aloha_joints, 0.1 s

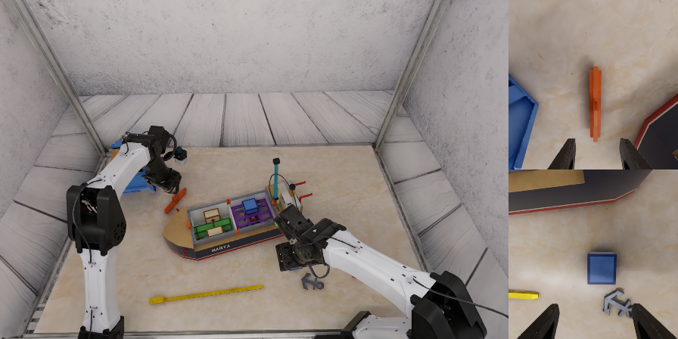R joints 38 73 48 -51 8 27, 213 -170 92, 29 5 -96, 16 -99 0, 71. L joints -9 128 116 -69 4 21, 466 227 95, 15 -8 -99, -50 -87 0, 39. Camera -136 -49 865, 66 -1 -75, -2 -100 -1
[-0.149, 2.233, 2.023, -1.204, 0.067, 0.368, 0.42, 0.662, 1.266, 0.846, -0.892, 0.140, 0.470, 0.77]

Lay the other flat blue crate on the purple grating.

[-0.149, 2.233, 2.023, -1.204, 0.067, 0.368, 0.41, 0.627, 1.301, 0.818, -0.832, 0.123, 0.430, 0.78]
